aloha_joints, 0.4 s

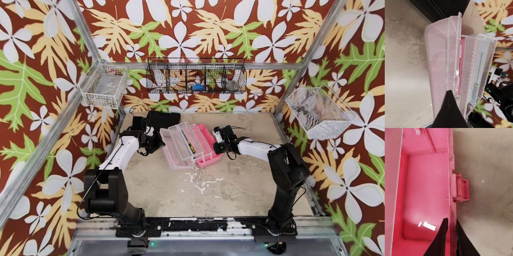R joints 27 109 68 -15 -3 8, 405 -85 58, 45 29 -84, 38 -92 -12, 10. L joints -2 90 67 -41 30 -36, 361 214 162, 35 -51 -78, 32 -72 62, 1. Camera -108 67 878, 63 -1 -78, -1 -100 0
[-0.029, 1.564, 1.170, -0.712, 0.526, -0.622, 0.01, 0.478, 1.906, 1.181, -0.270, -0.048, 0.132, 0.10]

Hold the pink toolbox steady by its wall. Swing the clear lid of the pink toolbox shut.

[-0.208, 1.630, 1.425, -0.859, 0.392, -0.774, 0.02, 0.479, 1.907, 1.173, -0.283, -0.068, 0.125, 0.03]
